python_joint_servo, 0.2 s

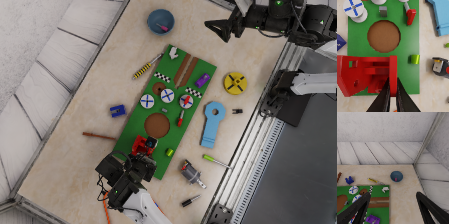R joints 0 62 62 -25 1 0, 360 -311 316, 91 -3 -42, -3 -100 1, 93. L joints -11 112 85 -60 27 77, 356 160 88, -3 -45 -89, -100 0 3, 8. Camera 318 72 845, 6 -12 -99, -89 -46 0
right.servo_j([-0.003, 1.085, 1.081, -0.432, 0.023, -0.005])
right.gripper.move(0.093)
left.servo_j([-0.194, 1.950, 1.480, -1.042, 0.466, 1.350])
left.gripper.move(0.008)

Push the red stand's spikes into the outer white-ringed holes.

right.servo_j([-0.003, 1.085, 1.081, -0.432, 0.021, -0.005])
left.servo_j([-0.182, 1.904, 1.441, -1.009, 0.507, 1.359])
left.gripper.move(0.000)
